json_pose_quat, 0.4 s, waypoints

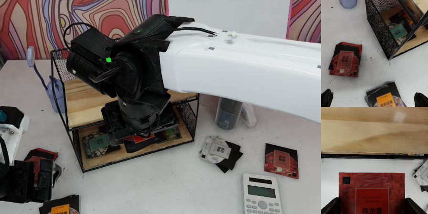R 264 36 180, 40 6 -91, 31 -95 8, 72. L 205 244 135, 67 -12 -74, -16 -99 2, 93. Camera -65 -5 572, 70 1 -71, -1 -100 -2
{"right": {"position": [0.264, 0.036, 0.180], "rotation": [0.004, 0.965, 0.164, 0.207], "gripper": 0.072}, "left": {"position": [0.205, 0.244, 0.135], "rotation": [0.040, 0.929, -0.069, 0.361], "gripper": 0.093}}

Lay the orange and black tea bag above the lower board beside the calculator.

{"right": {"position": [0.225, -0.002, 0.162], "rotation": [-0.014, 0.967, 0.118, 0.223], "gripper": 0.067}, "left": {"position": [0.225, 0.229, 0.182], "rotation": [0.101, 0.882, -0.195, 0.417], "gripper": 0.094}}
